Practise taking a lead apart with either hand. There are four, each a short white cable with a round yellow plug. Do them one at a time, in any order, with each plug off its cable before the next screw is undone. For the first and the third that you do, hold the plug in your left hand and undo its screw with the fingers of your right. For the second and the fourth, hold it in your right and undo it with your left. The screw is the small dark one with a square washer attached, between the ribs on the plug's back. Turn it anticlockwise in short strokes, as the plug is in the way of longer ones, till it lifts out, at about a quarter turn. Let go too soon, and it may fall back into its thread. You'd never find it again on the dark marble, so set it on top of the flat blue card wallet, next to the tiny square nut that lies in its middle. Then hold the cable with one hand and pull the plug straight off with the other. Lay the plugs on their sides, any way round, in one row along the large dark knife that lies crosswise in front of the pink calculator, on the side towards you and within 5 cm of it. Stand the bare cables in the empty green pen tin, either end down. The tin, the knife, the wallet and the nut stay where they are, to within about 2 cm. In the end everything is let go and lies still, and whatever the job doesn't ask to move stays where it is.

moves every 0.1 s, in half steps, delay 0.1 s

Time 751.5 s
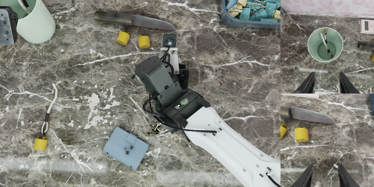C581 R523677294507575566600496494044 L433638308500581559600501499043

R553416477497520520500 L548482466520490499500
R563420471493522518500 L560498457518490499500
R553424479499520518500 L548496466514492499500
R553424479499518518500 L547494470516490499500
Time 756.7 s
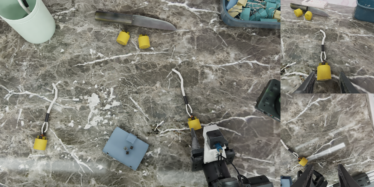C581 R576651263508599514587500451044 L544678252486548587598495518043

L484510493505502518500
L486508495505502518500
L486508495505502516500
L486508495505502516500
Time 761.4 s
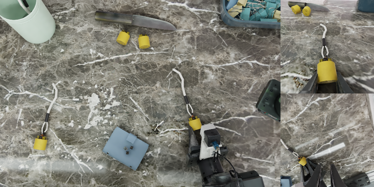C581 R576651263508599514587500451017 L542688253484545588599502517032

L498496498500500498469
L498496498
R488502503498502502500 L512482501498506494490
R478502503498504504500 L526466505500514492490
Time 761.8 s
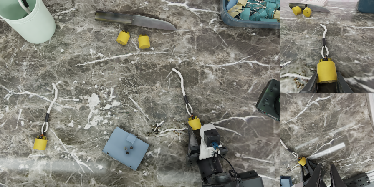C581 R576651263508599514587500451017 L542688254484544588598503517032

R452506504493510512500 L518440509502528494490
R424510508489516519500 L509414512506540496490
R406514512485520523500 L493400516508548496490
R402516511483524523500 L497390524512552489490
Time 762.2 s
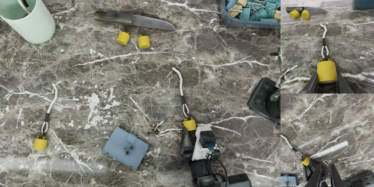C581 R569652264504599513585503448017 L537687253491544589599510505032

R428514505485522519500 L517404523511540483490
R428512503485524519500 L515418521511542485490
R422512504485524519500 L507428516512546489490
R432510503487520517500 L496440510510540494490
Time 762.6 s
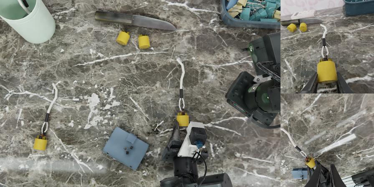C581 R557654265496600508580508440017 L531679255508543590598513485032

R426514503485520519500 L497430516512542489490
R422514506483522519500 L499424516513546485490
R432512507487518517500 L498432510511540487490
R422514506485518519500 L499430512513544487490
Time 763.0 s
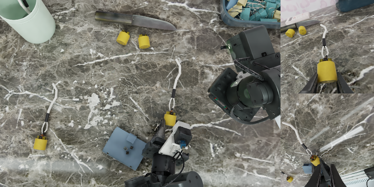C581 R546655266488599503574511433017 L522679256520545587593520468032

R418516504485522519500 L500430510513548487490
R430512509487518517500 L498438506513542487490
R422516508487520519500 L494434510513544487490
R416516508485522519500 L494434508515550485490
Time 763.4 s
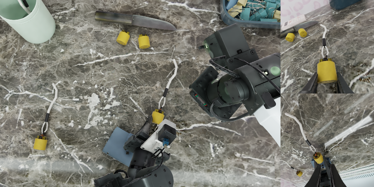C581 R536657266480598499568513427017 L515678257533546582585524453032

R426514509487518517500 L498436504513544485490
R422516508487516517500 L492434508515540485490
R430516507487516517500 L500432508515538483490
R430514507489516515500 L492438504515536485490
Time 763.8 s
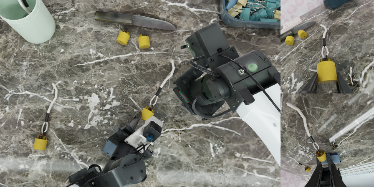C581 R526659266472596496561514422017 L507677259544548576576525440032

R446512507491512512500 L504438508515528483490
R452512504492510510500 L512440507517522483490
R458512504492510508500 L516440507517516481490
R458514504492508506500 L508442510515512481490
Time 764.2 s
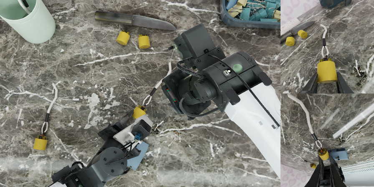C581 R519659266466594495555516418017 L502677259549549572570526434032

R462516502492506506500 L507438514515508481490
R470514503492504504500 L513436513517508481490
R474512503494504504500 L518438509517508481490
R474514501494504504500 L520444505515508481490
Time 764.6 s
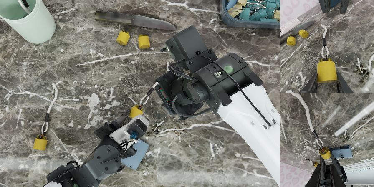C581 R515660266464593495552516416017 L500677260550549571570526433032

R470516499494502504500 L520444507515508481490
R474516497494502502500 L522440509515506481490
R480518497492502502500 L522440509515506481490
R484518497492500500500 L520444509515506481490
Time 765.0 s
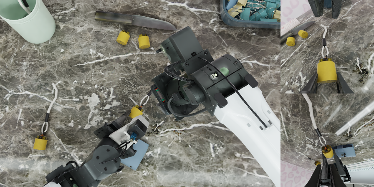C581 R512660266462592495551517416017 L501676260551548571569526432032

R486520497492500500500 L516456507511504485490
R488520497492500500500 L510472506508502490490
R490518498494500500500 L506486504504500494490
R490516498494500498500 L504494502
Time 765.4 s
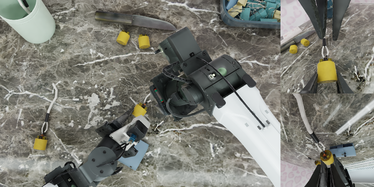C581 R512660266462592495551516415017 L503671261556541572569525432032

R492518496494500498500
R492518496494498498500
R492514498
R494508500 L500504500
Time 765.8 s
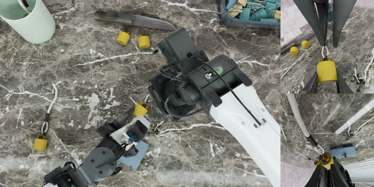C581 R511662266462592493551515415017 L503670261556540573570525433032

R496498502
R496492502
R498494502
hold
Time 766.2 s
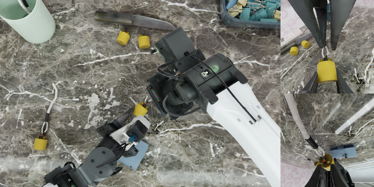C581 R510663266462592493551514415017 L503670261556540573570525433032

hold
hold
hold
hold
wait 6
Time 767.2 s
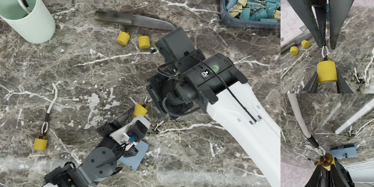C581 R510663266462592493551514415017 L503670261556540572569525432032

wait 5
R498500500500496500500
R496504500502492498500
R490510500502484496500
R488516501502480496500
R490520500502484494500
R496524498500490494500
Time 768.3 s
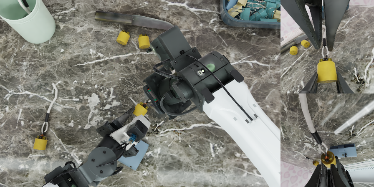C581 R509662266463592491556515419017 L503670261556540572570525432032

R496522496500494496500
R496522498
R496524496
R494524494
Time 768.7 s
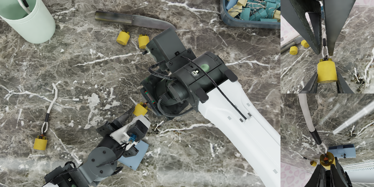C581 R507663265463593490559515421017 L503670261556540572570525432032

R498524496
R500522498
R502520502
R504520502
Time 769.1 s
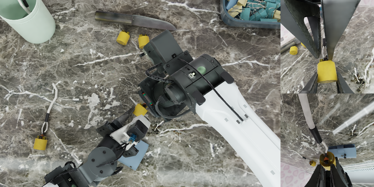C581 R506664264463592490560515421017 L503670261556540572570525432032

R504520500
R504520500
R504518500
R502512502
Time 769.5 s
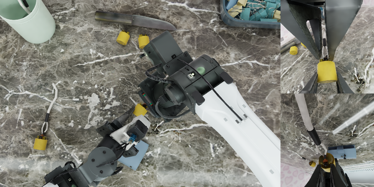C581 R507665264464593490560515421017 L503670261556541572569525432032

R502508502
R502504502 L500496500
L500494500
L500494500
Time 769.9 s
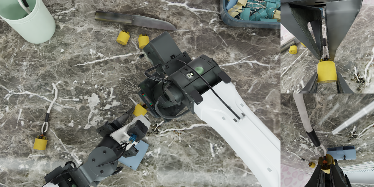C581 R507666264464593489560514421017 L503671261556541572569525432032

L500494500
L500494500
L500494500
L500496500
L500496500
L500496500
L500496500
L500496500
L500496500
hold
R498496498
R498496496
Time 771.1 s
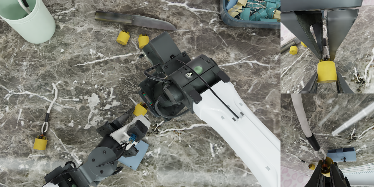C581 R507667265466593490560514421017 L503670261556541572570525432032

R498496498
R498496498500500502489
R498496498500500502489
R498496496500500502495
R498496498
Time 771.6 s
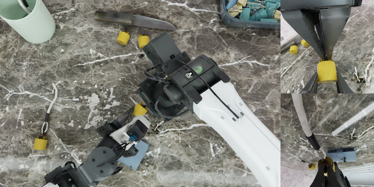C581 R507667265466593490560514421007 L503671261555541572570525433032

R498496498 L500496500
R498496498 L500496500
R498494498512466503500 L500496500
R498494498526432509500 L502496500
R498494500537404510500 L502496502
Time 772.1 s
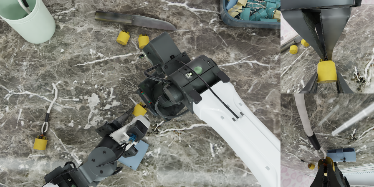C581 R507667265465593490564516425007 L503671261555541572569525433032

R496492500543388512500 L500496502
R498492500532414508500 L502494502
R498492500522442505500 L502494502
R498492500514468503500 L500494502
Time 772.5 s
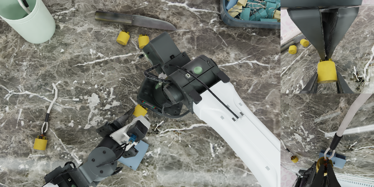C581 R507667265465593490587529460007 L503671261556541572569525432032

R498494500508480502500 L500494504
R498494500506486500500 L500494502
R498494500504490500500 L500496502
R500494500504494500500 L500496502
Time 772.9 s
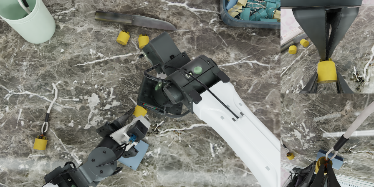C581 R507667265465593490590531469007 L503671261556541572569524432032

R500496500
hold
hold
R500496498500500500511
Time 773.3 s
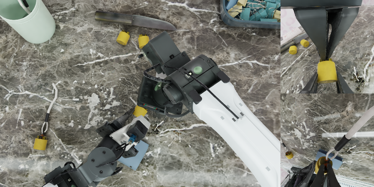C581 R507667265465593490591531471007 L503670261556541572569524432032

R500494498500500500511
R504490500496512498507
R502486500490522500500
R504486502476560497500
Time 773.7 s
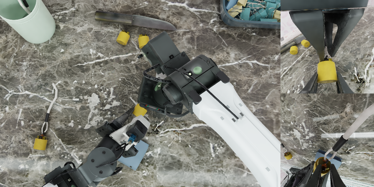C581 R507667265466594491591530471017 L503670261556540572570525433032

R506490504464594494500
R506498502462600492500 L500506498
R504504504464594494500 L500506498
R502506500476568495500 L500506498
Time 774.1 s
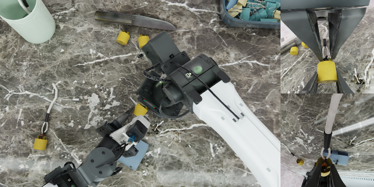C581 R507666265466594490577521439017 L503669261556540573570525433032

R498508498484544497500 L500506498
R500508500490526498500 L500506500
R500506500494518500500
R500506500496512500500
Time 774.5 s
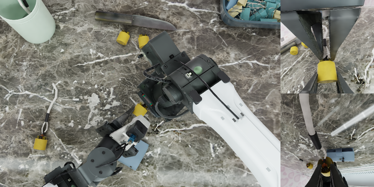C581 R507666265466594490563515424017 L503670261556540573570525433032

R500506500496510502500
R500504500498508502500
R500504500498508502500
R500502500498506502500
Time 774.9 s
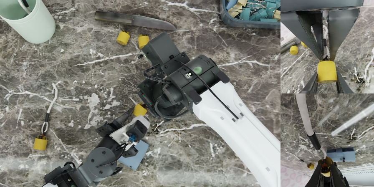C581 R507667264466593490561514422017 L503670261556541572570525433032

hold
hold
L502496500
hold
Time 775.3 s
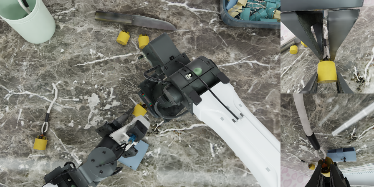C581 R507667264465593490560514421017 L503670261556541572569525432032

hold
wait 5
R500498500500500500489
R500498500500500500489
hold
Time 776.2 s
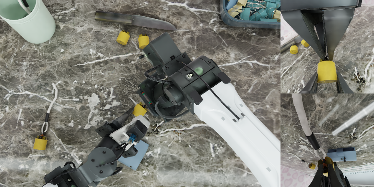C581 R507667264465593490559514421009 L503670261555541572570525433032

hold
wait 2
R500500500512466503500
R498500500526432507500
R498498500536404508500
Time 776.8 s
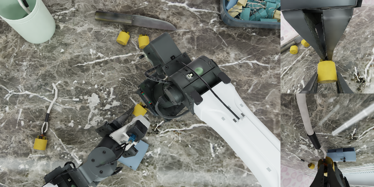C581 R507667264465593490564516425008 L503670261555541572570525433032

R498498502543390510500
R498498502532414508500
R498498500522442505500
R498498500512468501500
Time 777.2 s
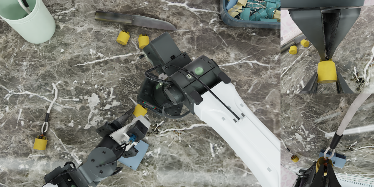C581 R507667265464593490587529460008 L503670261556541572569525432032

R498500500508480500500
R498500500504486500500
R498500500504490500500
R498500500502492500500
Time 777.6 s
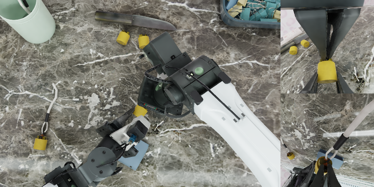C581 R507667265464593490590531469008 L503670261556541572569525432032

hold
hold
hold
R498504500 L498504500
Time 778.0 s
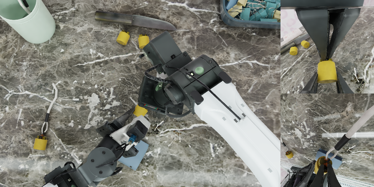C581 R507666265465593491591532472008 L503670261556540572569525432032

R498504500 L498504500
R498504498498502498510 L498504500
R498502498498502500510 L498504500
R500498500496510498507 L500504500
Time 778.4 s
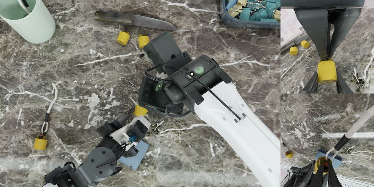C581 R507666265465593491591531472013 L503670261556540573570524433032

R500492500492518500500 L500504498
R502492502480548497500 L502504498
R504496502470574493500 L500506498
R502504502470580491500 L500508496
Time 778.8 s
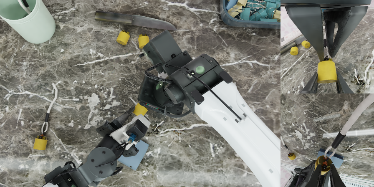C581 R507665265465593491588529462016 L503669261556539573570524433032

R502510502472576491500 L498508496
R500514500480552493500 L498508496
R498516500488534495500 L496510496
R498516500494520496500 L498508496
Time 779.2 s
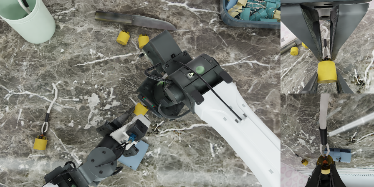C581 R507665264465593490573520434016 L503669261556539573570524433032

R498514500496512498500 L498508498
R500514500498508498500 L496508498
R500514500498506498500 L496506498
R502514502 L498506498
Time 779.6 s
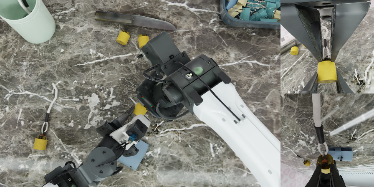C581 R506665264465593490570518431016 L503669261556540573570524433032

R504514502 L500506496
R504514502 L500504498
R504510502
R504508504
